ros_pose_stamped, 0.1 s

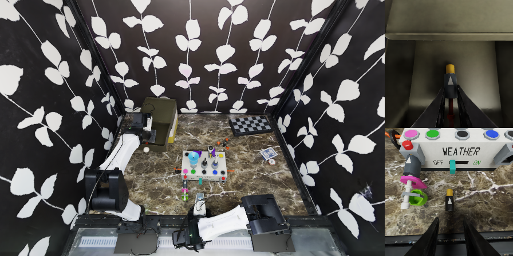R 68 23 47, 71 -3 -70, -4 -100 1, 43. L 401 295 176, 56 -1 -83, -6 -100 -3, 22. Camera -118 68 886, 63 -1 -77, 0 -100 1
right_pose: {position: {x: 0.0681, y: 0.0235, z: 0.0467}, orientation: {x: 0.922, y: -0.015, z: 0.387, w: 0.012}}
right_gripper: {position: 0.0430}
left_pose: {position: {x: 0.4012, y: 0.2945, z: 0.1757}, orientation: {x: -0.955, y: 0.036, z: -0.295, w: 0.007}}
left_gripper: {position: 0.0215}

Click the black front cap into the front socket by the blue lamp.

right_pose: {position: {x: 0.0682, y: 0.0234, z: 0.0468}, orientation: {x: 0.922, y: -0.015, z: 0.387, w: 0.013}}
right_gripper: {position: 0.0443}
left_pose: {position: {x: 0.4086, y: 0.2873, z: 0.1749}, orientation: {x: -0.944, y: 0.048, z: -0.325, w: -0.014}}
left_gripper: {position: 0.0114}
